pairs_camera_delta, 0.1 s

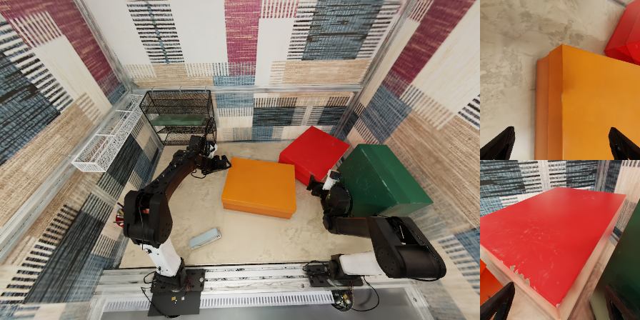R 398 94 793, 18 -61 77, 98 19 -8, 93. L -88 37 795, 56 19 81, 82 -24 -51, 93. Camera 796, -1 -63 -78

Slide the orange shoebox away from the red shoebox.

L: position x=+17 y=+5 z=-8 rotation rx=-5.5 ry=+4.4 rz=-0.2
